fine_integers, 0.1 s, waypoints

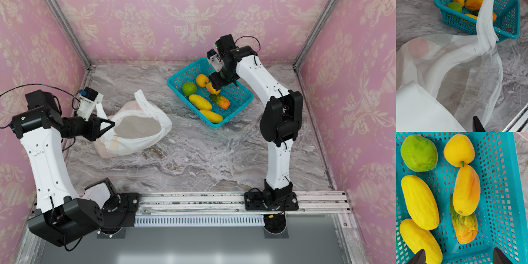R 460 -120 173, 39 14 -91, 53 -84 10, 63. L 205 271 262, 51 -55 -66, -54 -80 25, 20. Camera -164 -15 872, 48 -1 -88, -1 -100 1
45959,-11978,17258,-29229,-8726,-6608,6310,20509,27056,26172,24426,-6022,9493,1988

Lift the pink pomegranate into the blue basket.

45876,-11864,17802,-29068,-8578,-6785,6430,20494,27096,26239,24406,-6008,9667,936
